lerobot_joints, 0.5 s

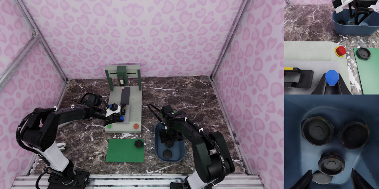R joints 24 91 55 -54 1 9, 236 -199 49, 0 0 -100, 25 -97 0, 63. L joints -12 98 51 -11 55 54, 316 89 96, 9 -87 -48, -99 -11 1, 19. Camera -123 -116 898, 62 10 -78, 12 -99 -3
{"right_j1.pos": 23.9, "right_j2.pos": 90.9, "right_j3.pos": 55.2, "right_j4.pos": -53.9, "right_j5.pos": 0.8, "right_j6.pos": 9.4, "right_grip.pos": 67, "left_j1.pos": -12.4, "left_j2.pos": 98.5, "left_j3.pos": 50.6, "left_j4.pos": -10.8, "left_j5.pos": 55.3, "left_j6.pos": 54.1, "left_grip.pos": 20}

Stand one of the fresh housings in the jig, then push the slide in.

{"right_j1.pos": 23.8, "right_j2.pos": 93.8, "right_j3.pos": 52.9, "right_j4.pos": -49.9, "right_j5.pos": 0.8, "right_j6.pos": 8.8, "right_grip.pos": 67, "left_j1.pos": -12.8, "left_j2.pos": 98.4, "left_j3.pos": 50.6, "left_j4.pos": -11.1, "left_j5.pos": 55.7, "left_j6.pos": 53.6, "left_grip.pos": 15}
